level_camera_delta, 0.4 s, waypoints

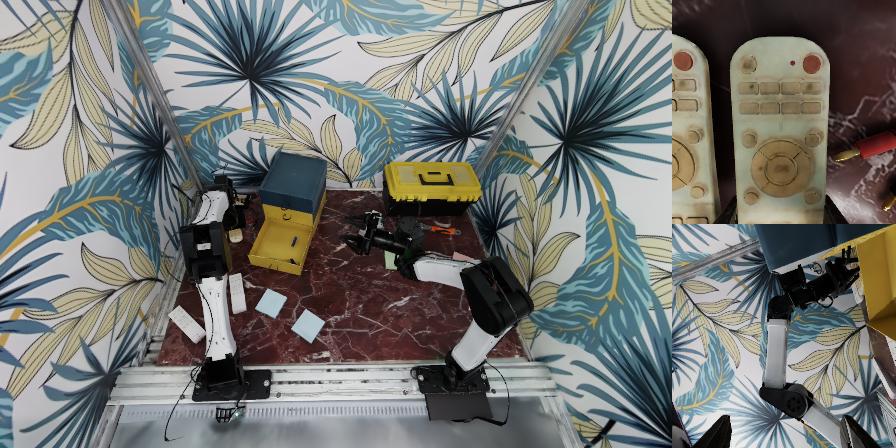R 63 669 484, -95 0 31, -10 95 -30, 66. L -337 880 617, -6 99 15, 94 0 34, 44. Camera 901, 4 80 60, 100 -5 0

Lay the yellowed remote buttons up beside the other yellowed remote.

R500500500500500500501 L500502499499500500494
